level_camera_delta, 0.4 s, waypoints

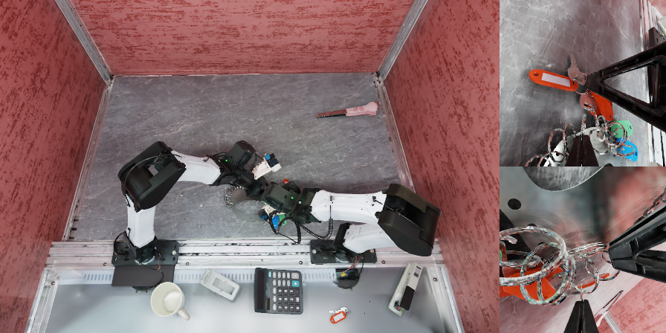R 128 924 378, 3 78 63, -52 -53 68, 1. L 66 931 383, 78 60 -18, 21 -52 -83, 1. Camera 968, 0 89 46, 100 1 0

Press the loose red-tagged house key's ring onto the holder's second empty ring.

R502502499499500499499 L500503500499500500499
